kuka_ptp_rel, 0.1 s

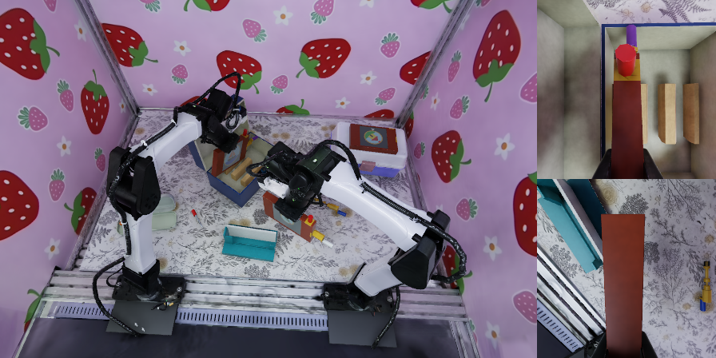R joints 53 83 85 -83 1 -4, 170 -92 223, 12 12 -98, 83 -56 3, 20. L joints -23 114 102 -51 4 11, 440 101 158, 37 -23 -90, -58 -82 -3, 20. Camera -194 -42 911, 56 1 -83, 4 -100 1

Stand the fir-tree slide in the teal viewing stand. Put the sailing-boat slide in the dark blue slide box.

R: PTP_REL {A1 1.09, A2 1.58, A3 1.21, A4 0.37, A5 -0.37, A6 -2.22}
R: GRIP(0.0)
L: PTP_REL {A1 0.03, A2 0.00, A3 0.10, A4 -0.11, A5 0.01, A6 0.02}
L: GRIP(0.0)
